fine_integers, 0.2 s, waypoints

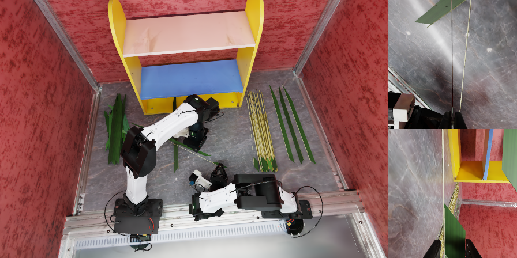R 151 -36 83, 96 -18 -20, 19 -7 98, 21. L 213 62 134, -24 0 -97, 87 -44 -21, 2. Camera -150 47 968, 48 3 -88, 1 -100 -2
15082,-3608,8261,14782,11803,10047,2071,21332,6217,13389,-25488,-15859,3064,201

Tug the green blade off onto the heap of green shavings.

15074,-6387,7944,16760,10441,11083,0,21456,10195,14083,-25563,-15696,2273,0
